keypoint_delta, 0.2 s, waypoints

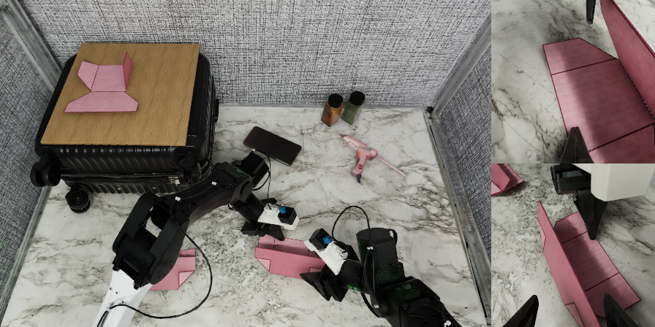R 142 795 226, -63 67 38, 60 11 79, 63. L 74 848 314, 65 64 -41, -48 -7 -87, 0. Camera 862, -1 85 53, 100 1 0

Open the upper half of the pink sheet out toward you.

R471498471504509485496498502 L501510492491505496491506495
